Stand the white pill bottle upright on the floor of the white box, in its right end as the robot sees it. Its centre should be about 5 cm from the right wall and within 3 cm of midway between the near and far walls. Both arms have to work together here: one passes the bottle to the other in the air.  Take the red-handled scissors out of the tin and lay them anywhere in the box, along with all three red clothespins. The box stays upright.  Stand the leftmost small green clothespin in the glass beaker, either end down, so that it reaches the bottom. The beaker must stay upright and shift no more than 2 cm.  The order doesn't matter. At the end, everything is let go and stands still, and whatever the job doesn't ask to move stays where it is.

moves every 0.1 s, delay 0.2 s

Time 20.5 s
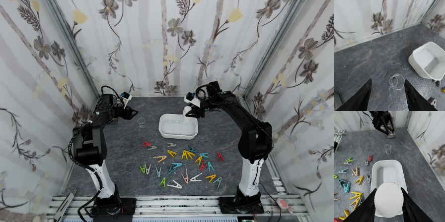C551 R530673388422562512516501599046 L450688404556559558580479444065

L465515500490485503500
L461513502490483504500
L459513503490482504500
L464515502490484503500
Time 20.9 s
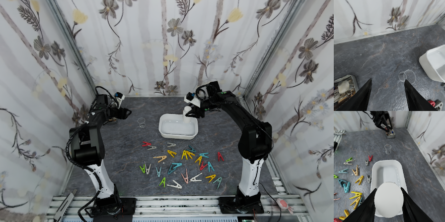C551 R530673388422562512516501599046 L440689405545564562588479458065

L461519502489483503500
L458523502487482503500
L464526501488484502500
L460531500486483502500
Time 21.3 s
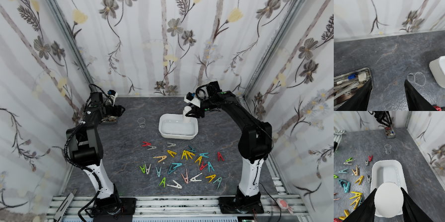C551 R530673388422562512516501599046 L429687407532567567595482473065

L458536499485481502500
L464534499486484502500
L460533499486482502500
L458533499485481502500
